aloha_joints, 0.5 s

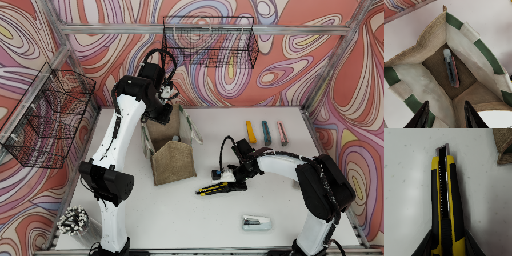R joints 27 105 60 -34 -29 -68, 269 -76 30, -9 51 -86, 99 14 -2, 39. L joints -17 116 138 -88 2 6, 417 166 290, 38 -15 -91, -40 -92 -1, 43. Camera -117 60 888, 63 0 -77, 0 -100 0
[-0.299, 2.023, 2.412, -1.536, 0.030, 0.104, 0.47, 0.473, 1.841, 1.040, -0.597, -0.506, -1.191, 0.42]

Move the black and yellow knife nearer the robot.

[-0.299, 2.023, 2.412, -1.536, 0.030, 0.104, 0.48, 0.479, 1.865, 1.014, -0.541, -0.548, -1.198, 0.00]
